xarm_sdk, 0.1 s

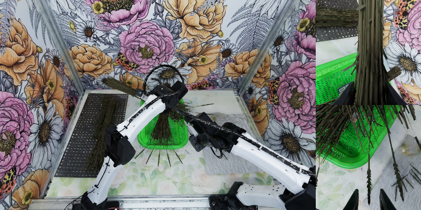R 238 -151 189, 49 8 -87, 48 -86 19, 32. L 429 47 249, 69 38 -62, 72 -42 55, 46. Camera -134 60 865, 65 -5 -76, -6 -100 2
right.set_servo_cartesian([237.7, -151.4, 189.3, 167.4, -27.6, 35.3])
right.set_gripper_position(286)
left.set_servo_cartesian([429.1, 46.8, 248.7, 138.2, -34.4, 86.6])
left.set_gripper_position(415)

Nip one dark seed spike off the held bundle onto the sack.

right.set_servo_cartesian([248.8, -143.8, 180.7, 168.3, -29.0, 36.3])
right.set_gripper_position(265)
left.set_servo_cartesian([429.1, 46.8, 248.9, 138.2, -34.4, 86.6])
left.set_gripper_position(19)
